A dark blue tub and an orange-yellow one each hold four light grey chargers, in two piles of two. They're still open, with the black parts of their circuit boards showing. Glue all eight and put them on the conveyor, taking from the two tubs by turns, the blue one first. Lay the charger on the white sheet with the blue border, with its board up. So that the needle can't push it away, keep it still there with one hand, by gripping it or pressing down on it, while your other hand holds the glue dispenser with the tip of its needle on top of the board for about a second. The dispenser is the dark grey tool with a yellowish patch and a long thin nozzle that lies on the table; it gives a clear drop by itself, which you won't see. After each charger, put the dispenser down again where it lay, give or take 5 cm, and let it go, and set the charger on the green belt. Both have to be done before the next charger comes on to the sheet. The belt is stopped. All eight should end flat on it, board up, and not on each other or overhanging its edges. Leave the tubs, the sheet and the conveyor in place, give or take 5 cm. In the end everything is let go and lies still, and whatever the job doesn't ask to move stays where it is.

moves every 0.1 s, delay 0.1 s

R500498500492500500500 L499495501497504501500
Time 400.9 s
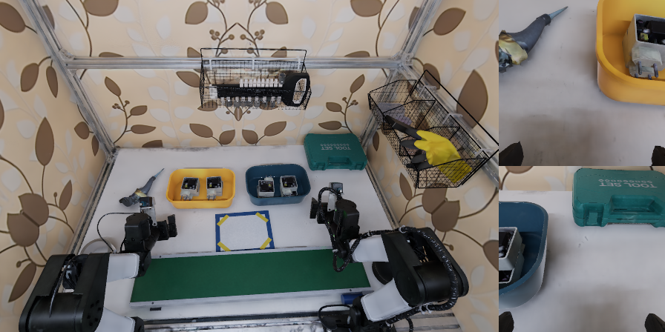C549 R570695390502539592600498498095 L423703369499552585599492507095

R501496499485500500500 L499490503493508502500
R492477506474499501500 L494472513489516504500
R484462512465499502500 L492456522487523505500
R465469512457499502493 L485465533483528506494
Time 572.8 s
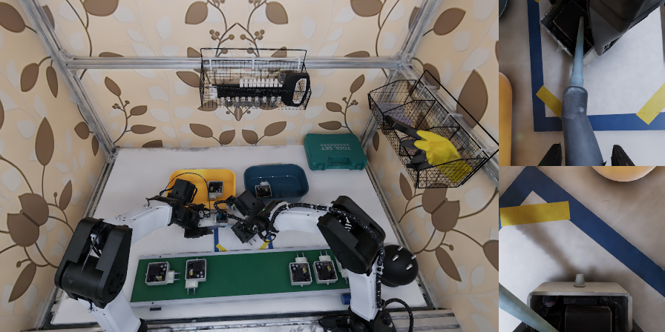C549 R492717369469589534573500569059 L467705363550585519501521402038

L502480502506501498490
L489472502506502497490
L475465502507503497490
L451455507506501496490
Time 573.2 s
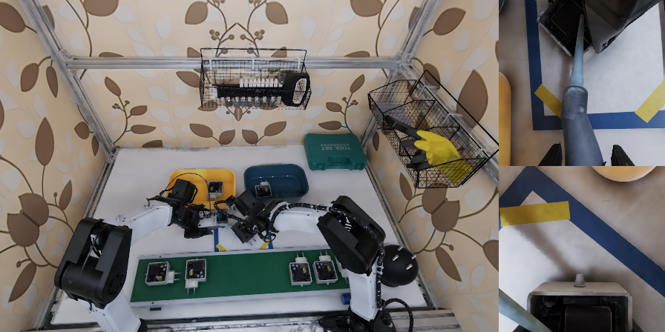C549 R492717369469589534573500569059 L465704361548586518499521402038

L432447515507497494490
L427439530507489492490
L430436539507483490490
L440446551504474487490
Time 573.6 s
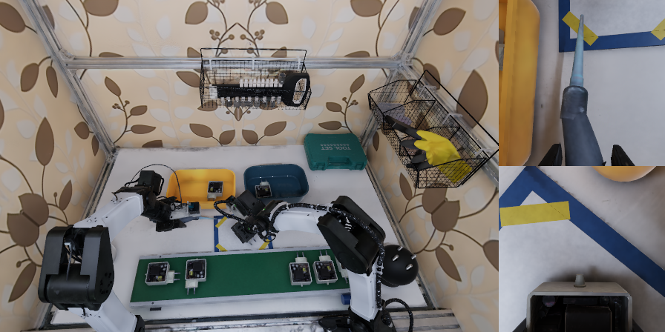C549 R492717369469589534573500569059 L435691371543585529518523404038

L447462558501467484490
R501495500 L452481561496461482490
R501490500 L455488561494456481490
R500475500499501499490 L455484566496453481490
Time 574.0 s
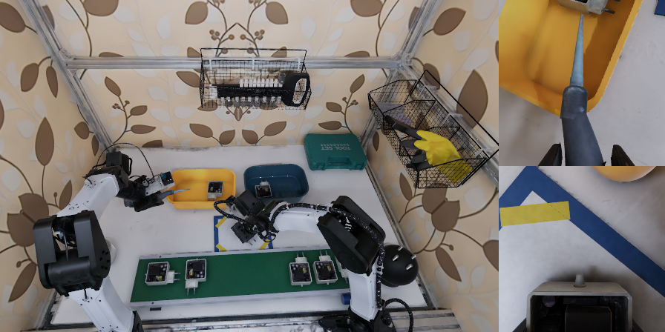C549 R492717369469589534573500569059 L419691385539584537550514414038

R499460501499503499490 L451478572499450483490
R499442502500506500490 L446478580505452485490
R496427506503508503490 L443481585510455487490
R495420498505516504490 L454503568510466490490
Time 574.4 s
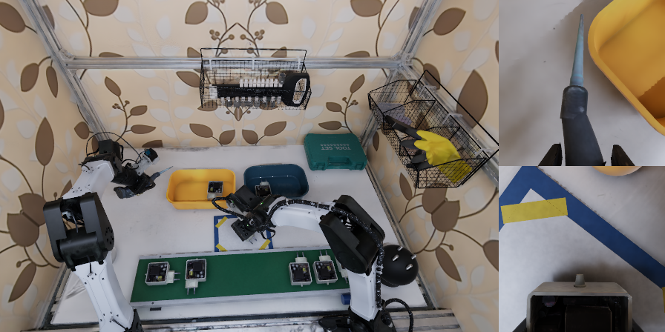C549 R493712368475592529576500565059 L405693406529582549584503445038

R493416489507522504490 L466521549509475493490
R488427471507526504490 L480530525506485494490
R486441459507529504490 L488530514505491496490
R488456452507531503490 L491518511507495497490
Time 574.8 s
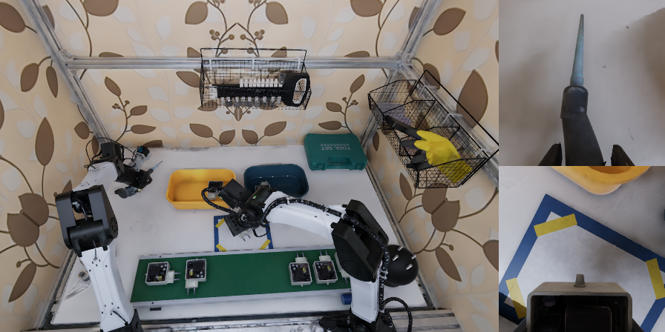C549 R488697358483592536589498546059 L399711412523583550593496463038

R490463452507532503490 L491507512509497498490
R487463457508534505490 L491496515510498499490
R483465461509536508490 L491493515510498499490
R475477465509531511490 L492496512508499499490
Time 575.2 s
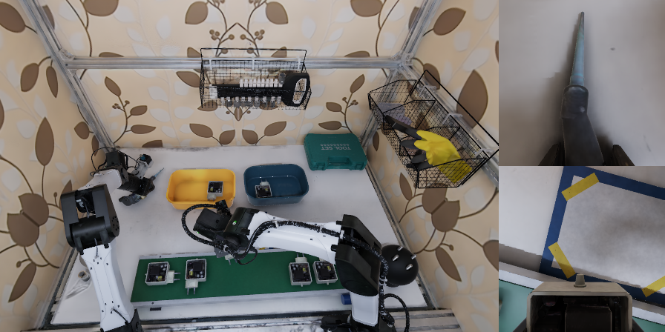C549 R483693342491591541597498524059 L399715413523582552593497464037

R469488466508525513490 L493499508506499498490
R482500478508517511490 L494499506505499498539
R494507490507512509490 L494499504504499498539
R506504501507508507490 L494499503504499497533
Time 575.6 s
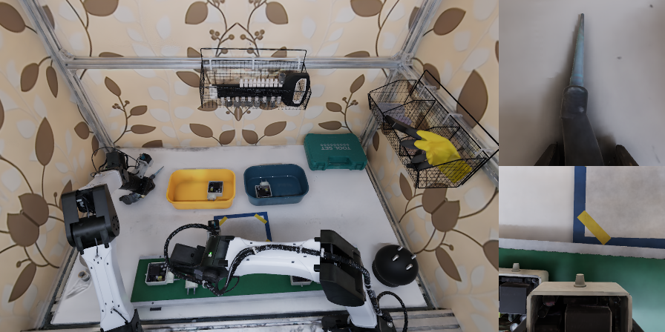C549 R476698329493590543600504508059 L398715414522581554593499464073

R510502507507505505490 L495499502503499497500
R504489509507503506490 L495488501502499497500
R497479509507501507490 L496478499501499497500
R494473510507501507490 L497458495502501497500
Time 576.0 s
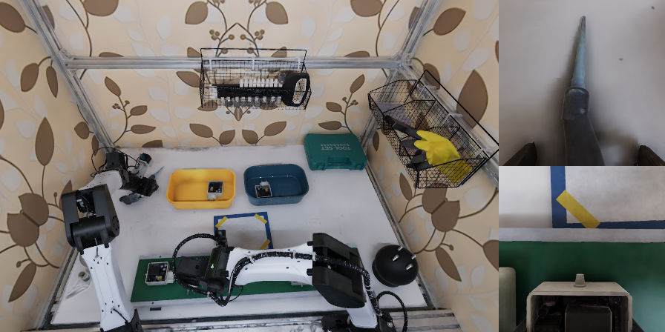C549 R480706329497590543600502504059 L398715414522581555593499464075

R496473510507501506490 L498438492503502497500
R497473509507501506490 L498433488505503497500
R497473509507500506490 L498432487508505498500
R497474508506500505490 L499446492509505498500
